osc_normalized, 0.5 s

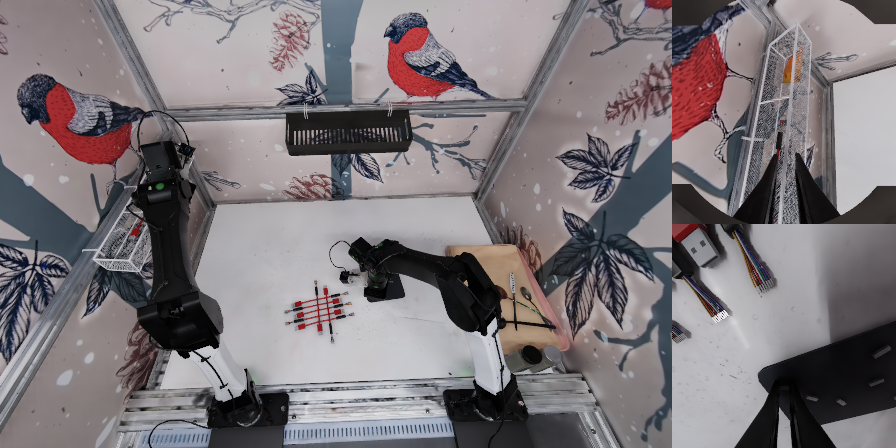R 316 -52 16, 3 -2 -100, 96 -27 3, 12. L 459 516 375, 62 57 -54, 10 -74 -67, 19. Camera -101 73 891, 64 0 -77, -2 -100 -1

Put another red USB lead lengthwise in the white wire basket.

[-0.177, -0.237, 0.291, 0.479, -0.103, 0.019, 1.00, -0.104, -0.367, -0.251, -0.141, 0.042, -0.009, 0.57]
